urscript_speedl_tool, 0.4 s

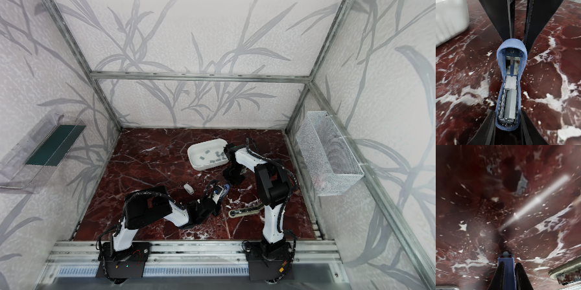R 89 859 429, -11 98 -16, 72 -3 -70, 11. L 29 889 373, 53 48 70, 80 1 -60, 28. Camera 901, 2 78 63, 100 -3 0

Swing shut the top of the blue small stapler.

speedl(in_tool([-0.056, 0.001, -0.005, 0.00, -0.26, 0.00]), a=5) # right
rq_move(227) # right
speedl(in_tool([0.000, 0.000, 0.000, 0.00, 0.00, 0.00]), a=5) # left
rq_move(192) # left
